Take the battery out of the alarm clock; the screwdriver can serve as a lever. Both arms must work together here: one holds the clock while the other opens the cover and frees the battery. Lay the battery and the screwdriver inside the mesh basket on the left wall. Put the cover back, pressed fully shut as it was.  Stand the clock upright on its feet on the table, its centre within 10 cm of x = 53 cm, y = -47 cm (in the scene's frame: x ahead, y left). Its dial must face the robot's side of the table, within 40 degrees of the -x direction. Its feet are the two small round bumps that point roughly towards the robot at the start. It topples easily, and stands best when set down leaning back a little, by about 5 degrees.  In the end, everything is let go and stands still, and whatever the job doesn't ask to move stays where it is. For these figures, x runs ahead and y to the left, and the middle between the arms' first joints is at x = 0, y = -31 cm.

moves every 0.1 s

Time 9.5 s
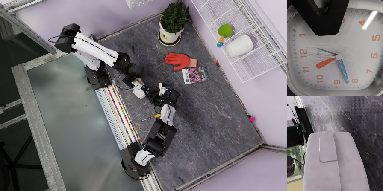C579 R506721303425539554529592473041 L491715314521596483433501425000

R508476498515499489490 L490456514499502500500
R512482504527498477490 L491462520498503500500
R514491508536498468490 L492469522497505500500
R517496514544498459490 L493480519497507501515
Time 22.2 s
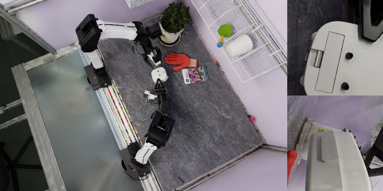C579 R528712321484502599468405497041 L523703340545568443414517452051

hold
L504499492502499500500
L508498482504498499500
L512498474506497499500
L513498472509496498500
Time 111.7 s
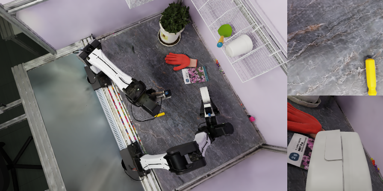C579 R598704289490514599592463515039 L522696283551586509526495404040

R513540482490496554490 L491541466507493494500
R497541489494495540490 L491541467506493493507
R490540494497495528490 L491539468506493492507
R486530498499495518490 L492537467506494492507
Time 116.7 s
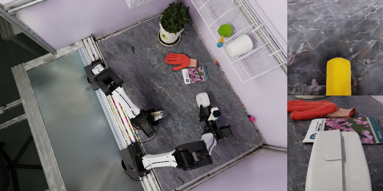C579 R599719285481516597598504519039 L528734267561576522533501406049

L500500501500500500494
R500500500500500500494 L499500501500500500489
R499501500500500501488 L499500502501500500492
R499501500500500501492 L499500502501499500495
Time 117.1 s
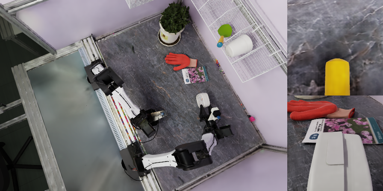C579 R600719285481516597598504519040 L528734267561576522533500405037

hold
hold
hold
L499500501501500501494
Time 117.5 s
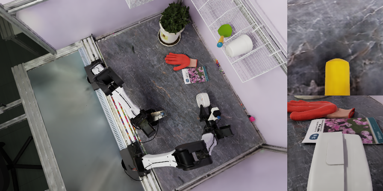C579 R600719285481516597598504519040 L528734267561576522533500406036

L499500501500500500494
L499500500500500500488
L500500500500500500490
L500500500500500500494
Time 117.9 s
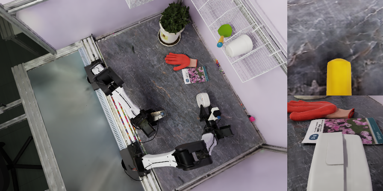C579 R600719285481515597598504519040 L528734267561576522533501406023

hold
hold
hold
L500500500500500500494
L500500500500500500494
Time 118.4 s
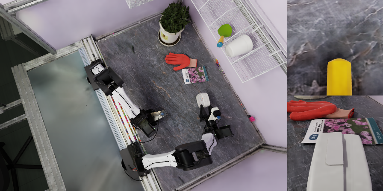C579 R600719285481515597598504519040 L528734267561576522533501406019

L500500500500500500490
L500500499500500500493
L500500500500500500494
L500500500500500500494
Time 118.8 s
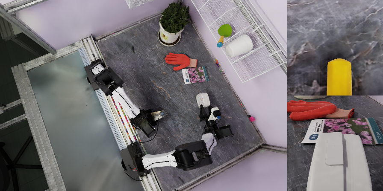C579 R600719285481515597598504519040 L528734267561576522533501406016

L500500499500500500495
L500500499500500500504
hold
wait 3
R500500500500500500504
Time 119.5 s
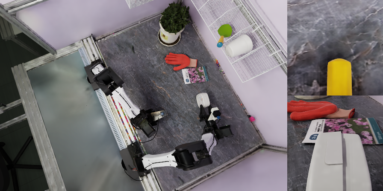C579 R600719285481515597598504519040 L528734267561576522533501406016

hold
hold
hold
hold
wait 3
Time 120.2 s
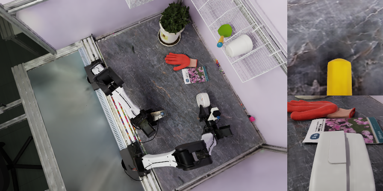C579 R599719285481515597598505519043 L528734267561576522533501406016

hold
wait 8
R501499500500500500508 L500487500
R501499500500500500508 L500474500
R501499500500500500514 L500461503
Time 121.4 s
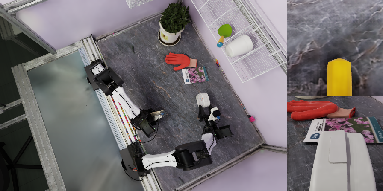C579 R599719285481515597598505519053 L527734268559577525533505406016

R501499500500500500510 L502448505498499498500
R501499500500500499522 L503433522497497495500
R501499500500500499517 L505421536497496493500
R502498492500500499509 L506415553498494491500
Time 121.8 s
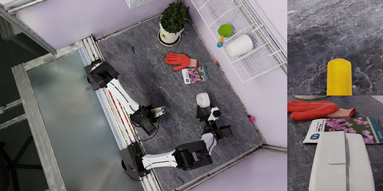C579 R599719285480515597598505519076 L527723272559577526535505406016

R503495484 L503420565501493492500
R504493477 L500427569504494493500
R504492473 L498430569506494493500
R504488469501502500500 L496431570507495493500
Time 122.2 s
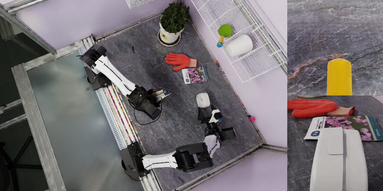C579 R600718282480516597598504519076 L528701291560574530543502410016

R501485470501503501500 L495431571507495492500
R495476473501506501500 L493432573507495493500
R492463476502508500500 L492433574507495493500
R493454479502510498500 L490435573507495493500
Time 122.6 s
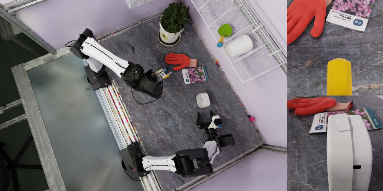C579 R599718273484517597598510514076 L527683313561570538550504413016

R501448483502510494500 L489434572506496493500
R507460488502508493500 L488433571506496492500
R508475492501506495500 L488431569505497491500
R507487494500505497500 L486433567504498491500
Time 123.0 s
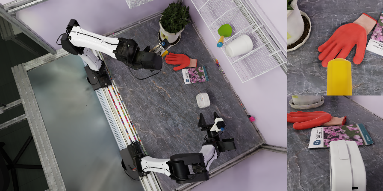C579 R599707271490514598599506509076 L524665341559565549559507419016

R504491494499504498500 L485435566504499492500
R504492494499504498500 L485436565504500492500
R503491494499503497500 L485436564504501492500
R503491494499503497500 L485437562504501491500
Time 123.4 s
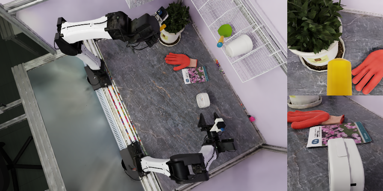C579 R599707270492515599600507507076 L519650365556561555566507425016

R503490496500502497500 L485436561505502491500
R501494498 L486437559505503491500
L489440559505503492500
R499502500 L496459535504505495500
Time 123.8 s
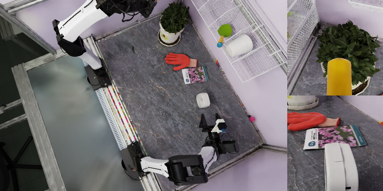C579 R600705269494515599600504506076 L513633389555556562572505431016

R499502500 L501476511503507497500
L504487492503509497500
L502486491503507496500
L502483494504504494500
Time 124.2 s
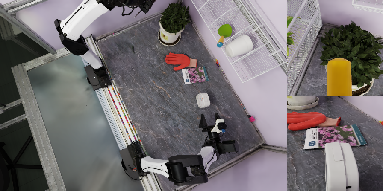C579 R600705269494515599600504506076 L513633391556558559569507428016

L501483495504503493500
L500482496503502493500
L499484498503501494500
L499487499502501495500
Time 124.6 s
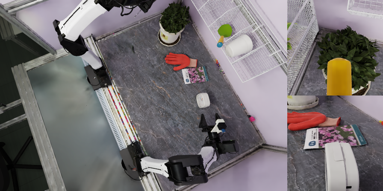C579 R600705269494515599600504506076 L514630390560555558567506426016

L500492500502500497500
L501496501
hold
hold
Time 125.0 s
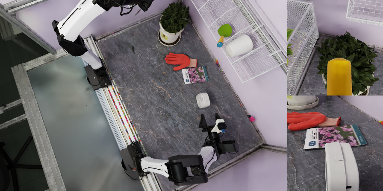C579 R600705269494515599600504506076 L514628390561553559567505426016

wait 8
L496489525501499499500
L492476549502498498500
L490472568504500496500
L492479568505505497500
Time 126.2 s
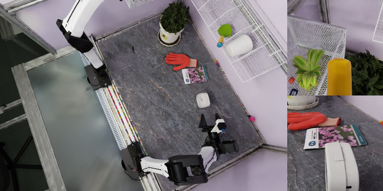C579 R600705269494515599600504506076 L510620407559548565572505431016

L497492561505512498500
L503494561507516497500
L506498557507517496500
L508498554507518496500
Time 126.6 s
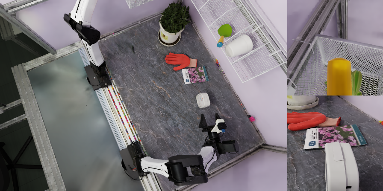C579 R600705269494515599600504506076 L506621430563545563568507427016

L509512534502515501500
L509524518498512507500
L507536504493509511500
L504541500491506513500
